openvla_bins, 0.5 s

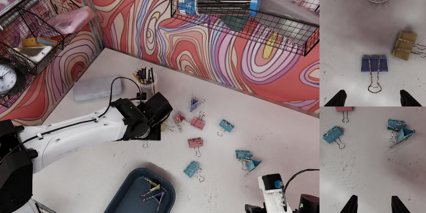R 254 263 526, -6 0 100, 99 -9 6, 43. L -57 85 700, 0 20 98, 100 0 0, 67. Camera 722, 0 -53 -85

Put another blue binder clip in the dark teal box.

137 129 126 134 126 127 117 128 128 128 128 128 128 180
